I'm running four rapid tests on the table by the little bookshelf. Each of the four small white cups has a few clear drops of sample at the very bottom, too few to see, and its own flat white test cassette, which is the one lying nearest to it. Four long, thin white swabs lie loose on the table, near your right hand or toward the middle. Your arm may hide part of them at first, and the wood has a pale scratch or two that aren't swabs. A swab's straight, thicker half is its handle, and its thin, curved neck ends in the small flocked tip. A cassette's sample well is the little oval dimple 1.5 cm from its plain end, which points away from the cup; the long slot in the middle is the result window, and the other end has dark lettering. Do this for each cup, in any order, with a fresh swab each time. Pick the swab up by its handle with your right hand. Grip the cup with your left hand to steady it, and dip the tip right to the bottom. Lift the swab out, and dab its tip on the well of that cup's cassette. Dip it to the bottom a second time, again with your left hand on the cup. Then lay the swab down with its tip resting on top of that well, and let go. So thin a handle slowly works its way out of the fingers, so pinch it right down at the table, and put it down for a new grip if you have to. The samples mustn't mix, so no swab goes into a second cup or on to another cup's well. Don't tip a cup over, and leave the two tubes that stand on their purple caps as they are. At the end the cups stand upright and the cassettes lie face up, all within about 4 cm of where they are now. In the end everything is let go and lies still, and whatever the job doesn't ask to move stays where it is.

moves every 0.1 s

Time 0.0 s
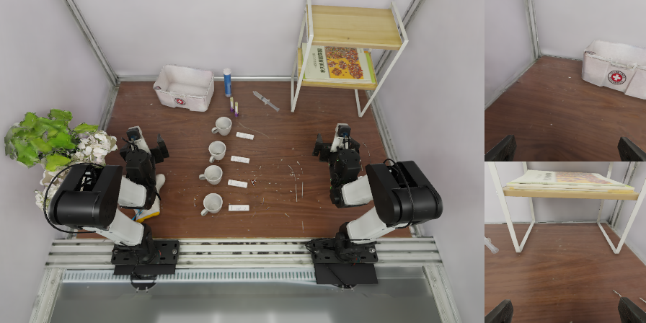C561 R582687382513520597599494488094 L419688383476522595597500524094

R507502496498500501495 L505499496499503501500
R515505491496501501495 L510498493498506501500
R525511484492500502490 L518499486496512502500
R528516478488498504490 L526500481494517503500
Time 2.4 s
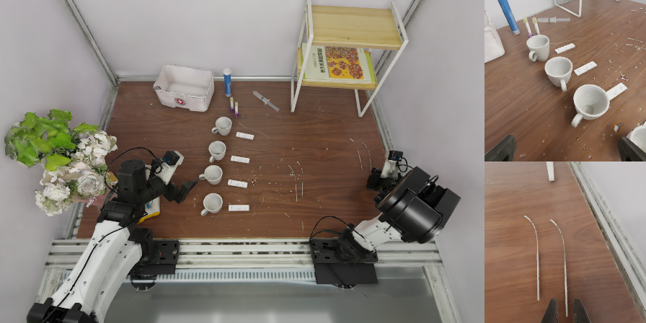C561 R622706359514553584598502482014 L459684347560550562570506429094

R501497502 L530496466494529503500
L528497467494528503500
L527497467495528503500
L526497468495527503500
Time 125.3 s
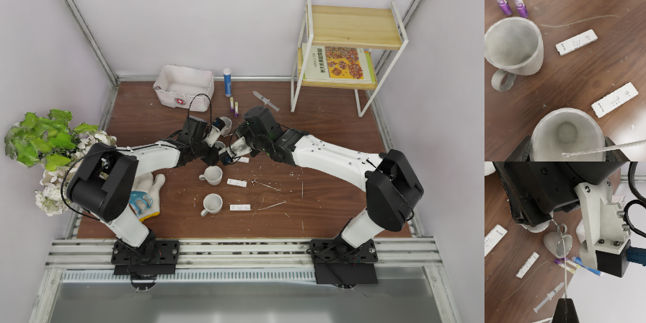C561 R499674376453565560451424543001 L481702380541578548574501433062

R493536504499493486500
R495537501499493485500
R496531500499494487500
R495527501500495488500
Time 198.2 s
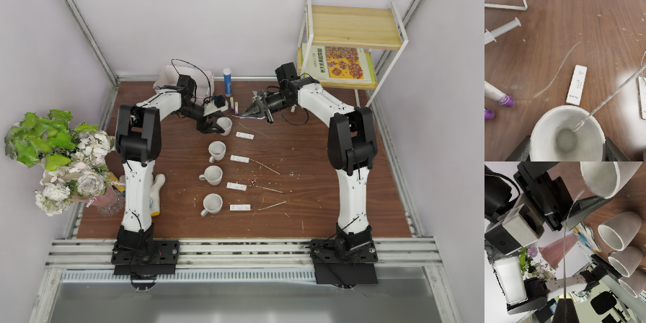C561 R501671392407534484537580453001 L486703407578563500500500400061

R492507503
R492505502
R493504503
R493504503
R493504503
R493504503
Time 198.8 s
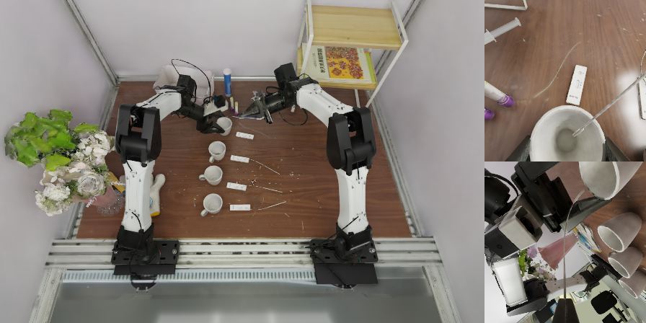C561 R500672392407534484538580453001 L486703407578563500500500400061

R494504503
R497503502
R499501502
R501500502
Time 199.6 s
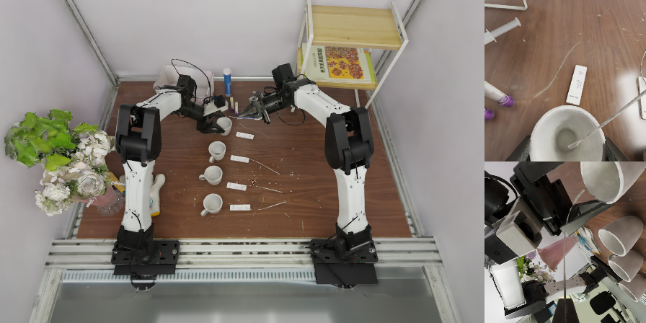C561 R499673393408534484538580454001 L486703407578563500500500400061

hold
hold
R500505501497499499500
R500510502495500498500
R498519504490501497500
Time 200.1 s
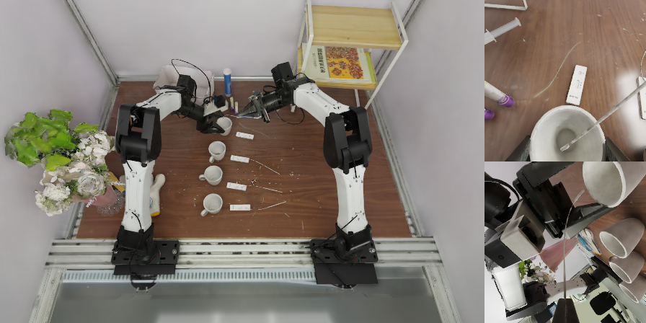C561 R498673394408535484538580453001 L486703407578563500500500400061

R498527504485502495500
R496528507482503495500
R496525507483504495500
R496519503485503496500
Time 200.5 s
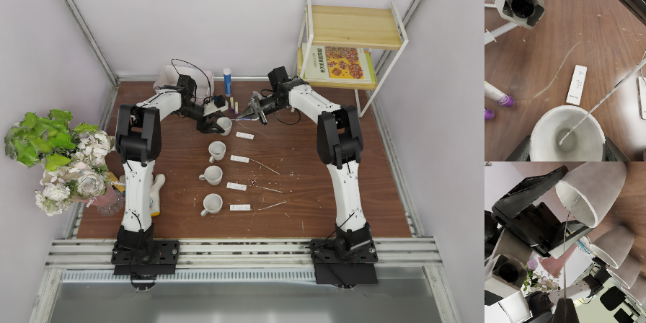C561 R497682397409536482540571442001 L486703407578563500500500400061

R497514502487503497500
R496511502489502498500
R497511501490502498500
R497511500491501498500
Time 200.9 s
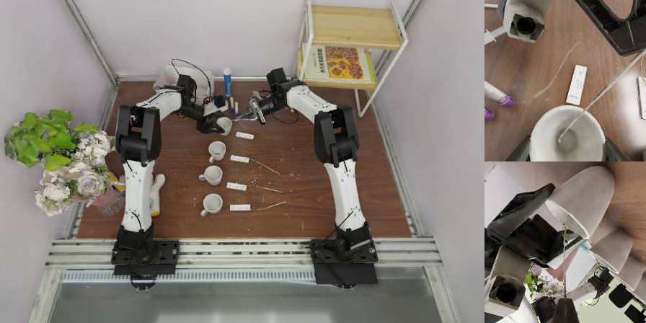C561 R497685399409536481539566436001 L486703407578563500500500400061

R497511499492501498500
R497511499492501498500
R497511499492501498500
R497509498493501499500
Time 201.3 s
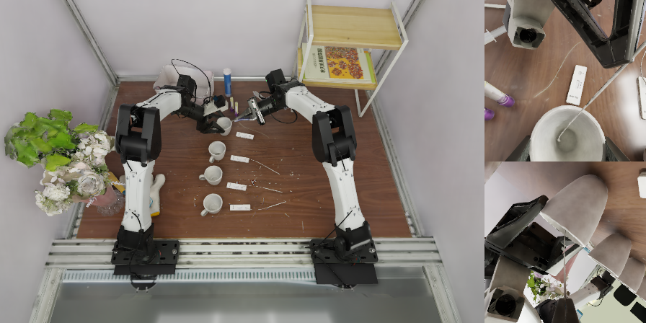C561 R496687400409536481539562432001 L486703407578563500500500400061

R497507497495500499500
R498505496496500499500
R498505496497500499500
R498504496497500500500
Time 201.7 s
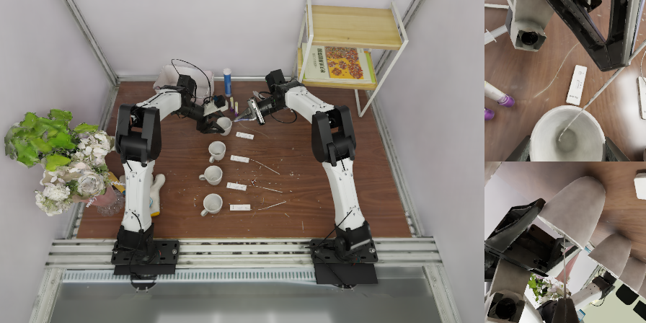C561 R496687400409536481539561430001 L486703407578563500500500400061

R498505496
R498505496
R499504496
R500503497
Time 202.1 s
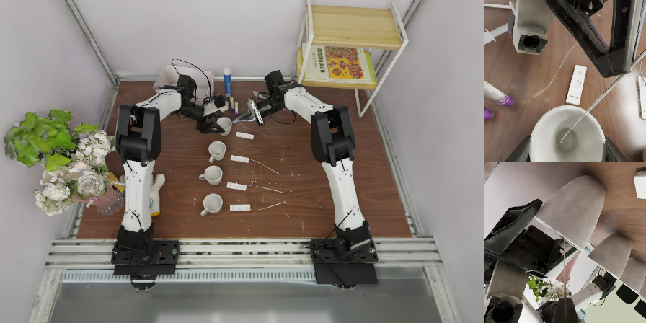C561 R496688400409536480539560430001 L486703407578563500500500400061

R501502498
R501502498
R501502498
R501501498
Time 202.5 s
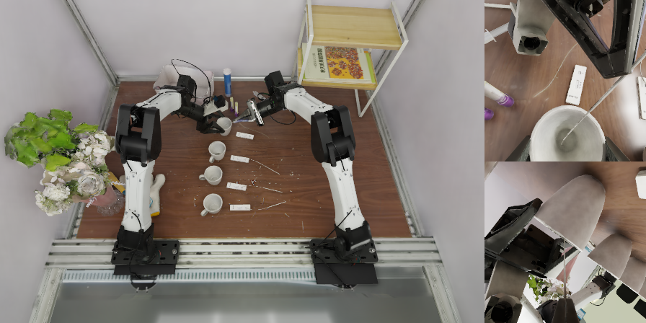C561 R495688400408535480538560430001 L486703407578563500500500400061

R501501499
R501501499
hold
R502495497502499499500
R504489495505498500500
R506479490511497501500
R509468485517495503500
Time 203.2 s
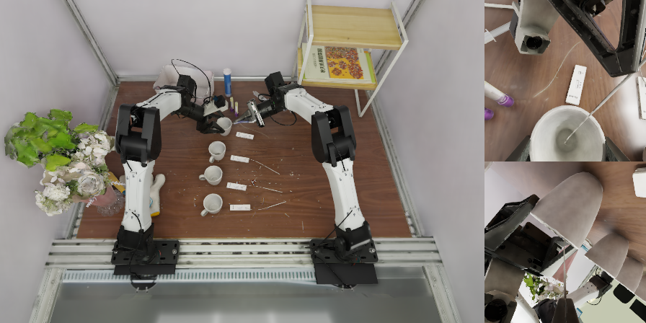C561 R496688397409536479540562432001 L486703407578563500500500400061

R512456483522495504500
R512446486528494507500
R512445489527495506500
R512449492525496505500
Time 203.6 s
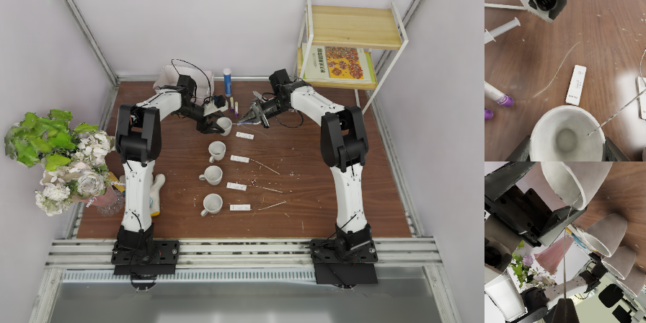C561 R499678391409537480542572445001 L486703407578563500500500400061

R508463488525496500500 L500499500
R505475483526495496500
R502483482529494493500
R498485483532493492500
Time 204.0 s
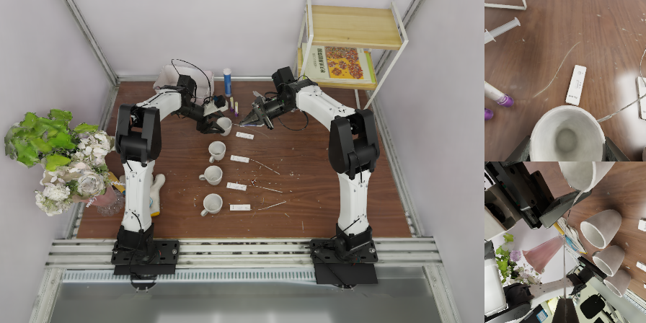C561 R501675385413546484549578460001 L486703407578563500500500400061

R496486483534491492500
R496486485535491492500
R498487490535491492500
R499488493536491493500
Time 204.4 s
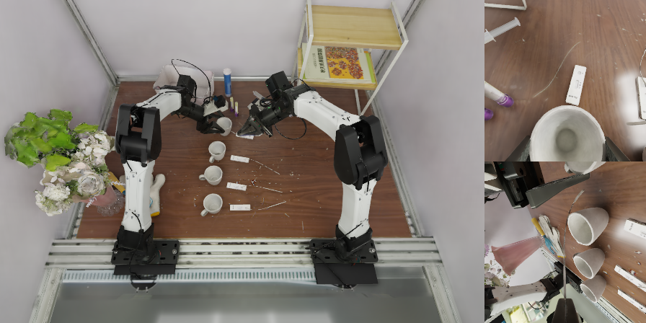C561 R500676377421559487561578484001 L486703407578563500500500400061

R501489497536491493500
R502490500535491493500
R504490504535491494500
R505491506536491494500
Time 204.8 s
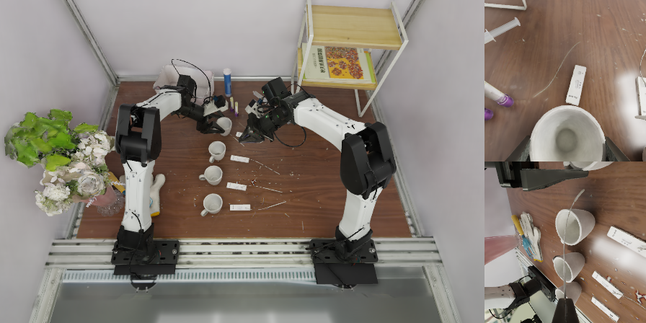C561 R501680372429570495569572508001 L486703407578563500500500400061

R507492508536490494500
R508491511536490494500
R509491515536490494500
R511492517536490495500
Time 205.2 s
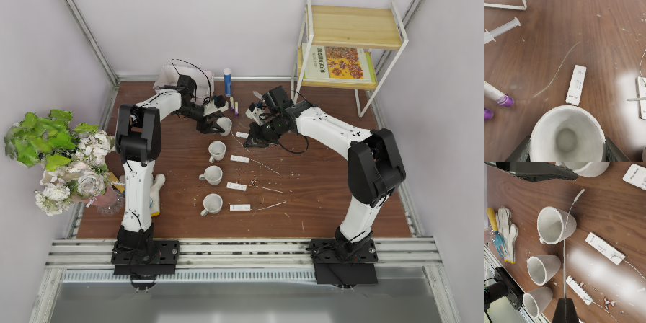C561 R506684371437577506575559530001 L486703407578563500500500400061

R512492520536490495500
R512492523536489495500
R513491527537489495500
R514490529537490495500
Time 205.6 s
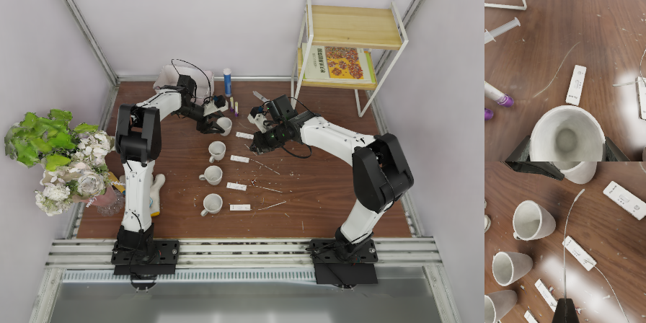C561 R511691371443580517575543550001 L486703407578563500500500400061

R516491531538490495500
R516490533538490495500
R519491536538490495500
R521492538538491495500
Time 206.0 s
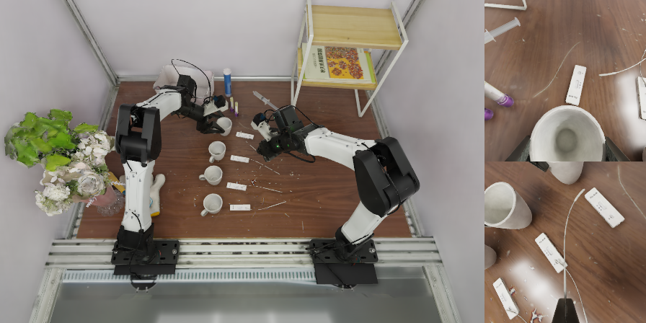C561 R518698374448580530572522566001 L486703407578563500500500400061

R522495535534491496500
R519495532530492496500
R515492530527492498500
R509491528523493499500
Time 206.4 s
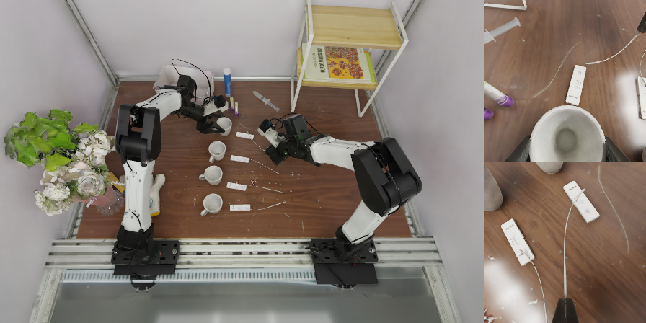C561 R526704377451578540568505573001 L486703407578563500500500400061

R505492525518495500500
R503494522515496500500
R501496517511498500500
R501496514508498500500
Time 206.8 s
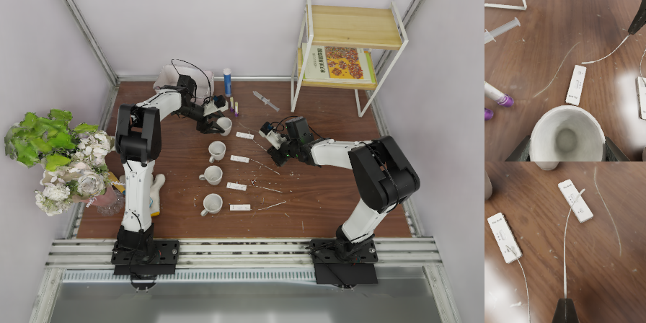C561 R527707379451576542565499576001 L486703407578563500500500400061

R500495513507499501500
R499495513506499501500
R500496512505500501500
R500496511504500501500
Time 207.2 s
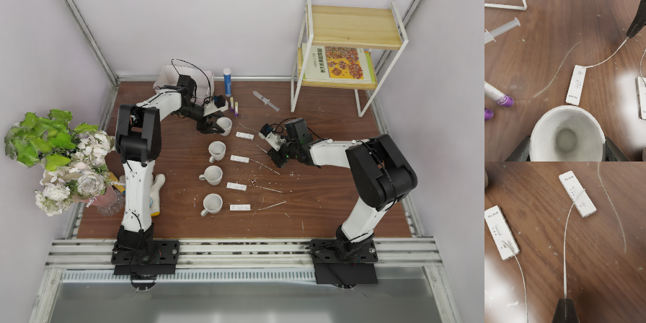C561 R528709378452577541564499577001 L486703407578563500500500400061

R500493512505500501500
R499491512506500502500
R499490512506500502500
R499490512506500502500
R499490513506500502500
R499490513506500502500
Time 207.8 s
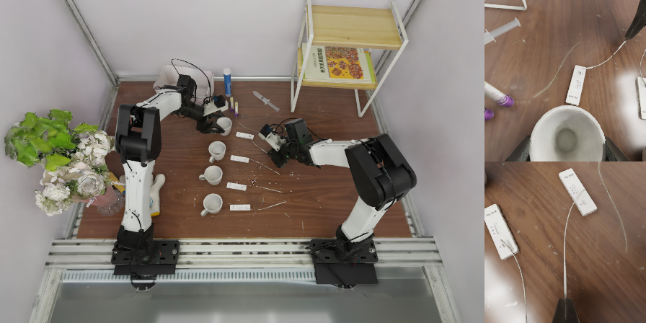C561 R528709378452577541564499577001 L486702407578563500500500400061

R499490512506500502500
R499492510505500501500
R498493507503500501500
R498495504
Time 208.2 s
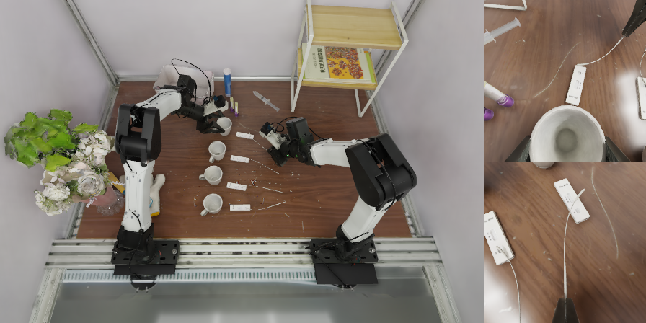C561 R528708380451575544564497576001 L486702407578563500500500400061

R499496503
R499497503
R499497502
R500498501
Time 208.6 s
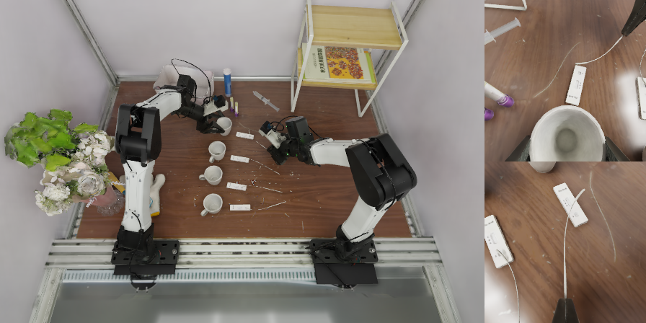C561 R527707381451575545564497576001 L486702407578563500500500400061

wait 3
R501504499499500499500
R502508498498500499500
R502509498
R502511497497500499500
R502511496497500499500
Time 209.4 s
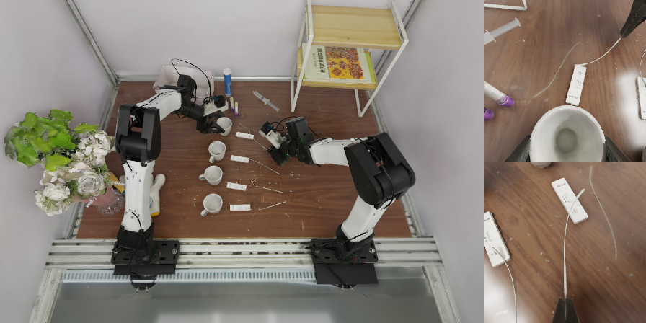C561 R528709381451576544565497576001 L486702407578563500500500400061

R501511496497500499500
R501512496497500499500
R501512495497500498500
R501509496
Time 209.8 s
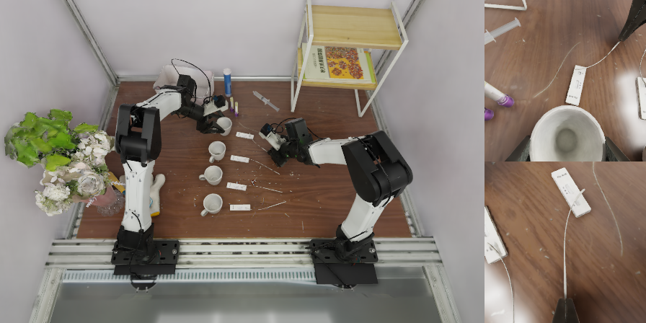C561 R528711380452577542565498576001 L486702407578563500500500400061

R501506497
R501505497
R500505497
R500505497
R500505497
R500504497
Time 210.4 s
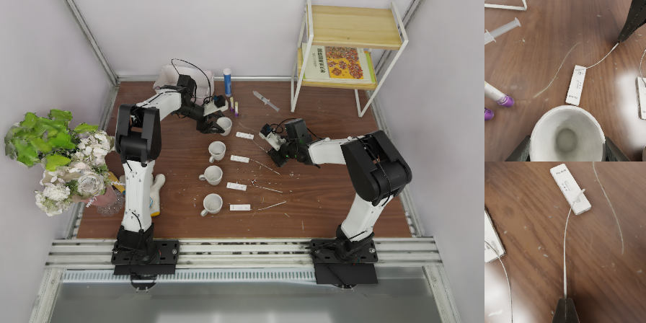C561 R528712380453578542565498576001 L486702407578563500500500400061

R500503497
R501502498
R501502498
R501502498
R500502498
R501502498
R501502498
R501502498
R501502498
R500502499
R500501499
